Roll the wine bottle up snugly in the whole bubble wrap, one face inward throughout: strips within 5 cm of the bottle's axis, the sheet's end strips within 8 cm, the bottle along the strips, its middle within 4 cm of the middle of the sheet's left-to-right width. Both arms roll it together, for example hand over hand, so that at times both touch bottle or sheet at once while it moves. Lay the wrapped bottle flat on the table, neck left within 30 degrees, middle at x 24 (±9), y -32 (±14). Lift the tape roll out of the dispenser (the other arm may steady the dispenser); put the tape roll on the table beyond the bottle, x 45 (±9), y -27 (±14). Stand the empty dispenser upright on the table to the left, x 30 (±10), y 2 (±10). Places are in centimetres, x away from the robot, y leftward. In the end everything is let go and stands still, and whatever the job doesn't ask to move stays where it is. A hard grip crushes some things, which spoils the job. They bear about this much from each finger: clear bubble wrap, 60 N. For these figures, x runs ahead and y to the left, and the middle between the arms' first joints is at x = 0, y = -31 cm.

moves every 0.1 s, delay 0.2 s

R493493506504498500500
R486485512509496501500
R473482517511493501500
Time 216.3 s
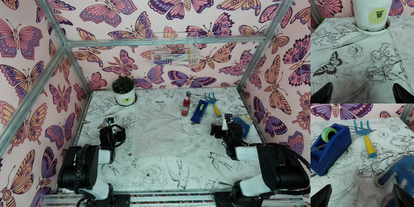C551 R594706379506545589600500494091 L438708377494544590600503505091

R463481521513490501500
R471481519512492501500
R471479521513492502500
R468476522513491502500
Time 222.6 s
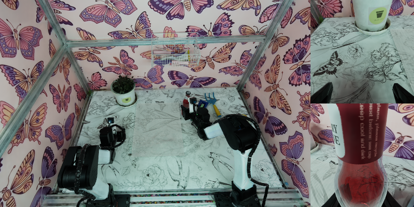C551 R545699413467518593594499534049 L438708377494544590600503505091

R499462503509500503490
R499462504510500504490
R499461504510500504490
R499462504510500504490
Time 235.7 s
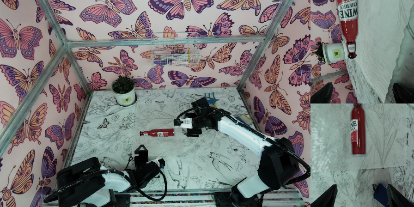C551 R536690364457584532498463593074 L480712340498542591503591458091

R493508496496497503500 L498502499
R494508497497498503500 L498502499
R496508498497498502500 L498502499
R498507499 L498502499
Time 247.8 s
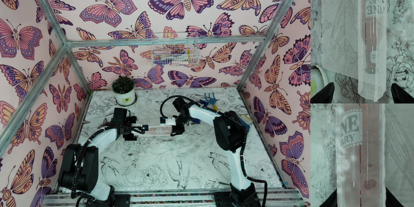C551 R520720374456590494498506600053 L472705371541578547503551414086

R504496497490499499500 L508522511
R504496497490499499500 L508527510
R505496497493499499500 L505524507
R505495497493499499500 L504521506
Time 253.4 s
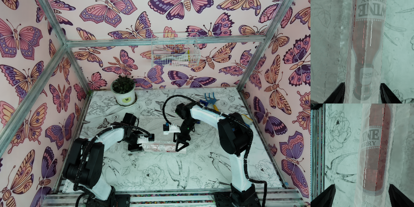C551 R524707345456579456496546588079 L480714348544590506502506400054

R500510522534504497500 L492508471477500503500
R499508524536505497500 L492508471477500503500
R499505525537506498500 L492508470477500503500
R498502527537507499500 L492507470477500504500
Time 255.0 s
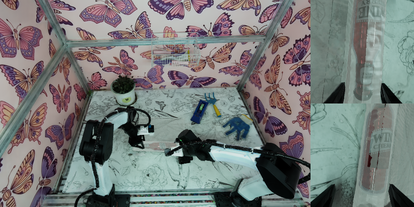C551 R525713341457582537491456589079 L481714350547585475504470405054

R494497525517508506500 L489506473483502505500
R495497523515507505500 L489506474484502505500
R497499521514507504500 L490506475484502505500
R498497520512507504500 L489506475486502505500
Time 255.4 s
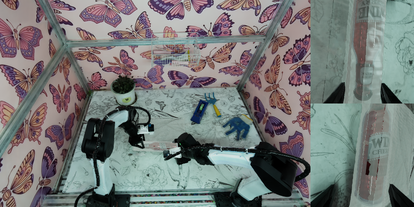C551 R523715343455578544491447585079 L481714350548583471504465406054

R499499517511507504500 L490507476487502505500
R500500516509507503500 L490507476487502505500
R500501515509507503500 L490507477487502505500
R501500515508507503500 L490507477487502505500
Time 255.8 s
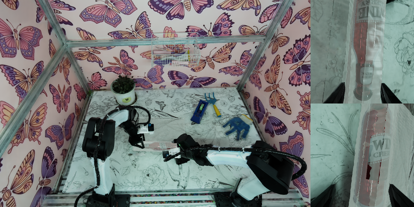C551 R522716344455577546491445583079 L481714350548582469504463407054

R501498514508507503500 L489507477488502505500
R502498514508507503500 L490507477488503505500
R502498514508507503500 L490507477488503505500
R502498514508507503500 L490507477488503505500
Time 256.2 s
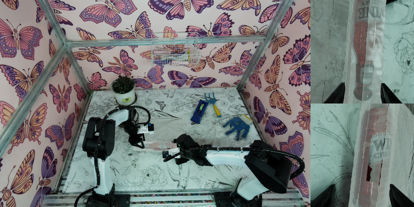C551 R522716345456577547491444583079 L481714350548582469504463407054

R501498513507507503500 L489507477489502505500
R502498511506506502500 L489507477489502506500
R502499509505505501500 L489507477489503506500
R502499507504504501500 L489507477489503506500
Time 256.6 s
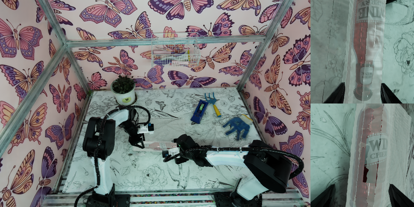C551 R521716346455574550494442581079 L481714350548582469504462407054

R502499507503504501500 L489507477489502506500
R502500505502503501500 L489507477489502506500
R502500503 L489507477489502506500
R502500502 L489507477489502506500
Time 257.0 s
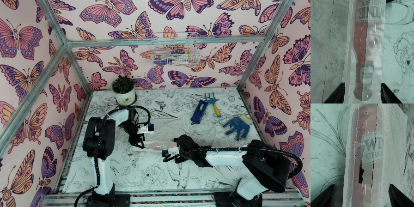C551 R522716347456572553496439579079 L481714350548582468504462407054

L489507477489502506500
R500500500 L500500500500500500500
R500500500
hold
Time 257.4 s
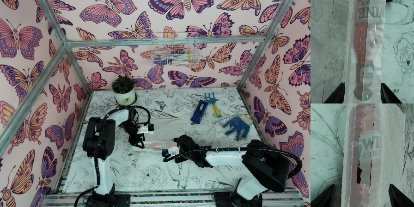C551 R522716348456572554497439579079 L481714350548582468504462407054

hold
R500500502
R500500504500498499500
R500500506499499500495 L499500498499501501500
R499501508498500500495 L498500497498501501500
R500505501495500499492 L499499494495501501500
R501508494491499498492 L499498491492500501500
R503508485487499498492 L499497485489500500500
R504507481485499498492 L499497479486500500500
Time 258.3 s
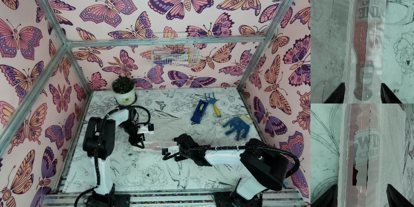C551 R522716349457572554498440580071 L481714350548582468504462408054

R503505478484499498492 L499497472484500500500
R501501476484498500492 L499497465482500500500
R500499476485497500492 L499497462481500500500
R499498477485497501492 L498497461481501501500
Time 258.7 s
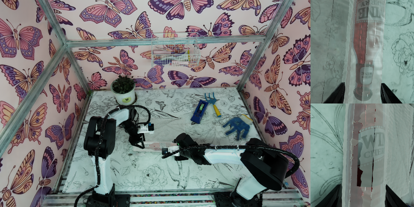C551 R522718348459577549499446584060 L481714349549580465504458409054

R498498480485497501492 L496496467483502501514
R499499482485497501495 L495495471485503502514
R499499484483497501492 L491490479490504502524
R499500485482496501495 L489483488496504503516
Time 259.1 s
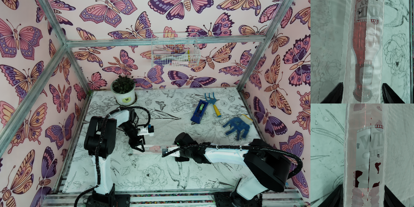C551 R523718344459581542498454589056 L481715344549576459505450414063

R498500487480497501495 L486477499505503502509
R498499489480496501495 L484474510513503503500
R498500489480497501506 L483470514520502503500
R499500489480497501500 L485468517525501501500
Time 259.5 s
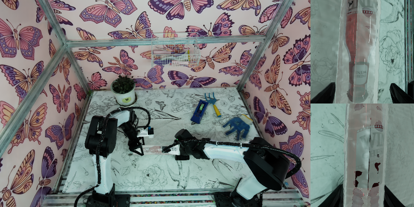C551 R523718343459586532498465594056 L480715342546576455503448415083

R499500489480497501500 L490471512527501500500
R498500490480497501500 L492476507526501500500
R498500490480497501500 L494482504525501500500
R499500490481497501500 L496485504526500500500
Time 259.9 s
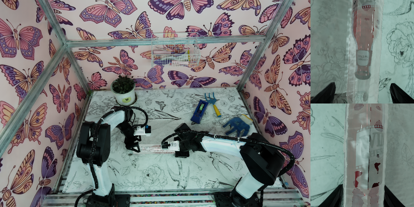C551 R523717344459589519499479598056 L475710346543586473504469405083

R499500490481496501500 L498486505526500500500
R500500490481497501500 L498485506527500500500
R500500490481497501500 L501484507527500499500
R500500489481496501500 L502484507527500499500
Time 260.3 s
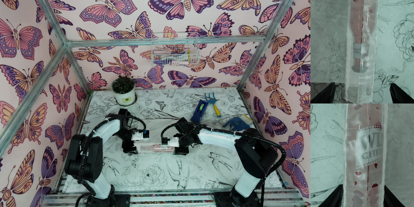C551 R522717345459591506499493600055 L473709345540591493504491400083

R500500489480496501500 L503484507527500498500
R500500489480497501500 L504484509528500498500
R500501488481497501500 L504484510528500498500
R500501488481497501500 L505484511529499497500
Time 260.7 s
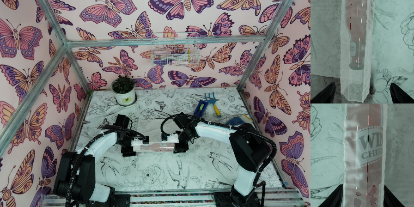C551 R522717346459591493500507600055 L472709343538591514503514401083

R500501488480497501500 L506485513528499497500
R501500489480497501500 L507486514528499497500
R501500489480497501500 L509486516526500497500
R501501489480497500500 L509487517525500496500
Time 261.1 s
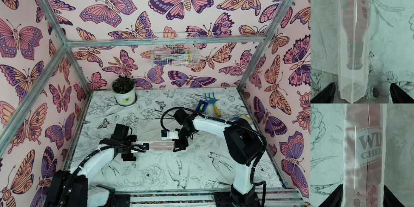C551 R522716347458589481500521598055 L472711342538586534503536407083

R501501490482498500500 L509488516522500496500
R501502491484498500500 L509490513518500496500
R501502491487498500500 L508488511514501496500
R500503492489498500500 L508489508510501496500
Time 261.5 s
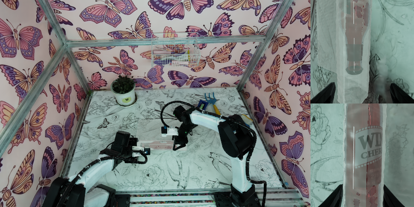C551 R522716348458585468500535594055 L473713344537579549502552415083

R500504493491498500500 L507491505507501497500
R499504494492498500500 L507492504506502497500
R499505495494498500500 L506495502504502497500
R499505496495499500500 L505497500502502498500
